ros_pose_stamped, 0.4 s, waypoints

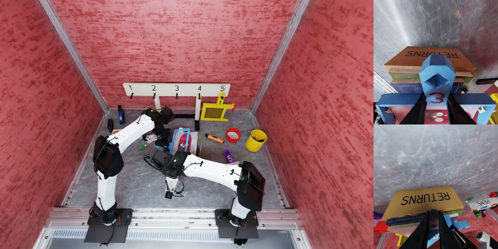R 176 4 138, 29 14 -95, 12 98 18, 14. L 332 47 137, -2 -18 -98, 99 -12 1, 34. Camera -125 -63 881, 63 0 -77, 1 -100 0
right_pose: {position: {x: 0.1757, y: 0.0044, z: 0.1379}, orientation: {x: 0.073, y: 0.984, z: 0.082, w: 0.140}}
right_gripper: {position: 0.0141}
left_pose: {position: {x: 0.3322, y: 0.0466, z: 0.1367}, orientation: {x: 0.746, y: 0.660, z: -0.066, w: 0.062}}
left_gripper: {position: 0.0339}

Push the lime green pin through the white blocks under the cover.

right_pose: {position: {x: 0.1918, y: 0.0024, z: 0.1402}, orientation: {x: 0.079, y: 0.981, z: 0.081, w: 0.157}}
right_gripper: {position: 0.0000}
left_pose: {position: {x: 0.3299, y: 0.0488, z: 0.1272}, orientation: {x: 0.746, y: 0.661, z: -0.068, w: 0.047}}
left_gripper: {position: 0.0000}
